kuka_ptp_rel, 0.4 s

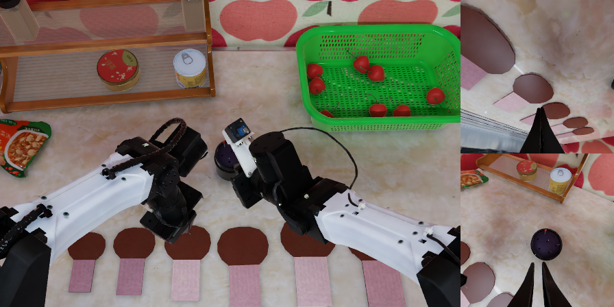R joints 38 100 57 2 1 1, 373 -18 104, 60 44 -66, 59 -81 0, 13. L joints -34 107 74 -56 10 -89, 269 90 60, -7 -16 -99, 82 -58 3, 0. Camera 0 1 848, 48 0 -88, -1 -100 0

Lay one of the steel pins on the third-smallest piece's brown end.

R: GRIP(12.4)
L: PTP_REL {A1 0.04, A2 0.13, A3 -0.12, A4 0.15, A5 0.16, A6 -0.15}
